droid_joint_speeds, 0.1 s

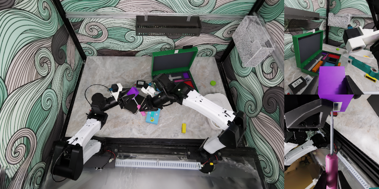R joints 50 90 84 -49 -40 42, 164 62 249, -21 74 -63, 26 -58 -77, 17. L joints -10 57 20 38 49 -5, 265 127 250, 51 -86 3, -86 -51 7, 40. Camera -159 45 956, 50 3 -86, 3 -100 -1

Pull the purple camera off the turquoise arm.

[0.01, -0.02, -0.03, 0.02, 0.01, 0.01, 0.98, 0.02, 0.03, 0.01, 0.02, 0.04, 0.00, 0.71]
